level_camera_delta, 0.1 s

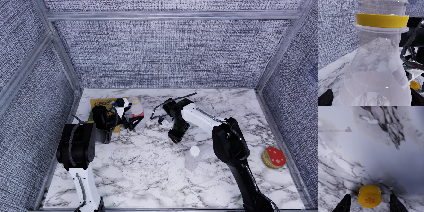R 92 859 507, 0 100 -1, 54 1 84, 51. L -116 737 582, 86 6 50, 50 -2 -87, 91. Camera 878, 0 77 64, 100 1 0

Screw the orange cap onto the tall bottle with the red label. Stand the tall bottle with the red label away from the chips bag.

R500501500500500500499 L500500500500500500501
